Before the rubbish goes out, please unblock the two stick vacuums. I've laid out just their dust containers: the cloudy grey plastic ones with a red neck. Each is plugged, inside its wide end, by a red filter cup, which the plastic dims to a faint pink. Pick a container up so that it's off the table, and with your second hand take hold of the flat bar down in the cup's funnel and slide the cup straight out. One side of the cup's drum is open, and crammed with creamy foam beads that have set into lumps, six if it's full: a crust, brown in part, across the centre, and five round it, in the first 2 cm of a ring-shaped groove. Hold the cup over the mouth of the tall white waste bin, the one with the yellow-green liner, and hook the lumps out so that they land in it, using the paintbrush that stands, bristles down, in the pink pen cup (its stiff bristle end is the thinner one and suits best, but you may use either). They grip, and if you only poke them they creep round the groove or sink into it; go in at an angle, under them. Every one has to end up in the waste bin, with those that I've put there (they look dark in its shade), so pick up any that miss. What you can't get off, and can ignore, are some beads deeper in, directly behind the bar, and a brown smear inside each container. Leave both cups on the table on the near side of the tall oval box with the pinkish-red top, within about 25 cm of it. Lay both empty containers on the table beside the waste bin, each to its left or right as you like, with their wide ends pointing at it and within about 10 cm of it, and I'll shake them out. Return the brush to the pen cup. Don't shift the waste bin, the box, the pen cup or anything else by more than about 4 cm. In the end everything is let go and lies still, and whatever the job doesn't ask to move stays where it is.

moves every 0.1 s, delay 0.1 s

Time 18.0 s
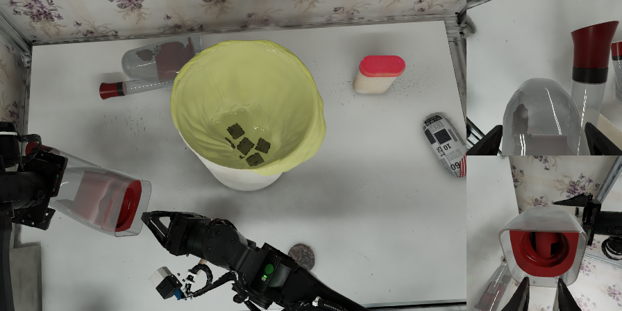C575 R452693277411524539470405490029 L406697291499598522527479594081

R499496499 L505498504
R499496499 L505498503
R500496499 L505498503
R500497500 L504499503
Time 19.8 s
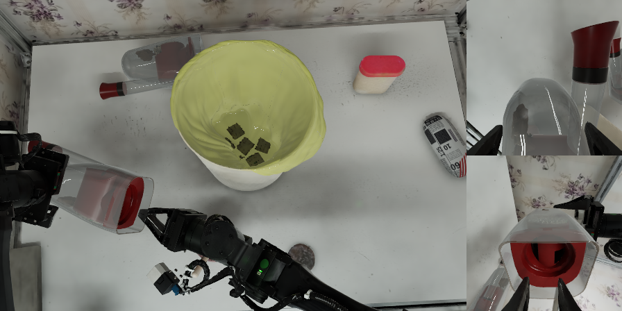C575 R449695279410522538472405489029 L408696292502597524527477594081

R474494511
R481490507502500503500
R484492506
R485495505
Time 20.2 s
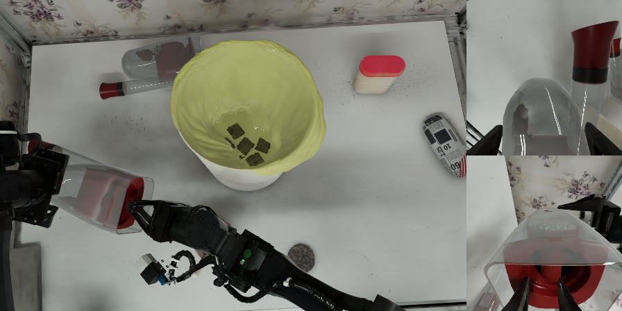C575 R443697283410521538473404488029 L408696292502597524527477594081

R487495504
R488497503
R489497501
R489496501500500501512
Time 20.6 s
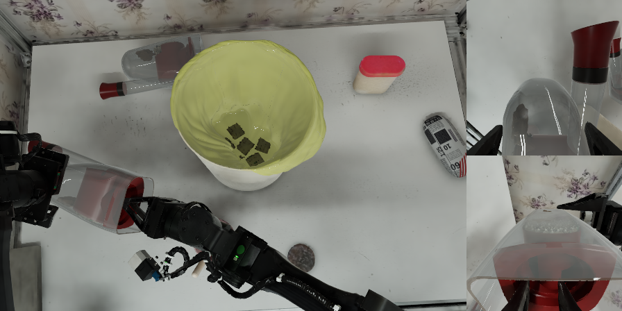C575 R440697284410520538474404488029 L408696292502597524527477594081

R489497500500500501512
R490498500500500500509
R489499500
R489499500
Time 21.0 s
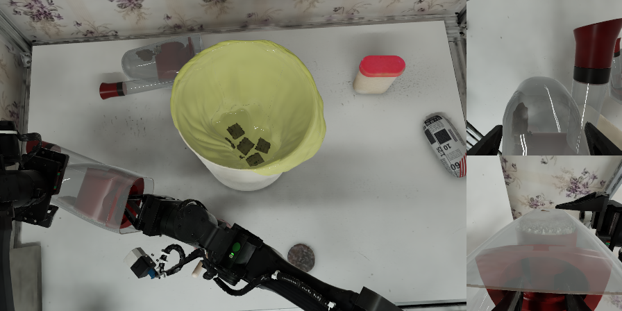C575 R438697285410520538474404488042 L408696292502597524526477594081

R489498499
R489497499500500501493
R488497499500500501493
R490496499500500501495 L500500498
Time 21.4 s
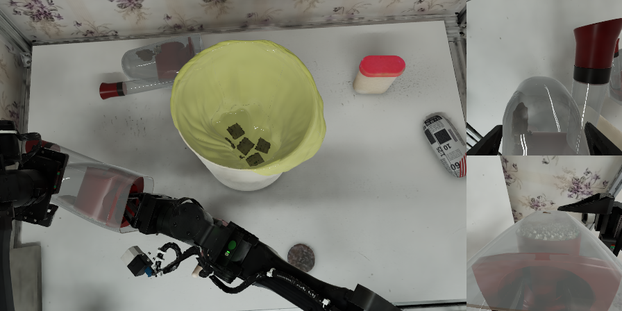C575 R436697286410520538474404488038 L408696293502597524526476593081

R492496498 L500500498
R493495497
R494495497
R494495497
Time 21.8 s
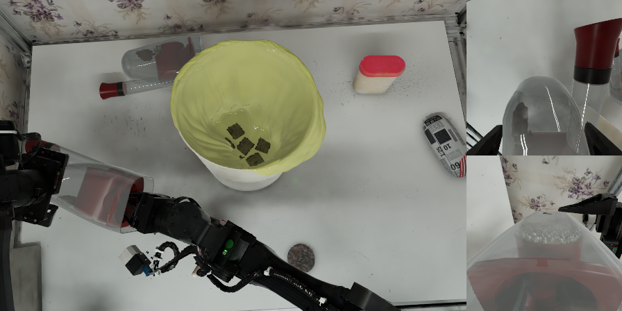C575 R435698286410520538474404488035 L408696293502597524526476594081

R495495498
R497494499
R498494500
R499494501
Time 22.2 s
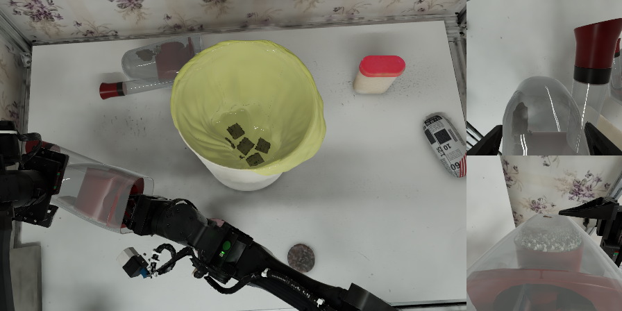C575 R434698285410521537473404488035 L408696292502597524526477594081

R499494501
R499494501
R500495500
R500495500
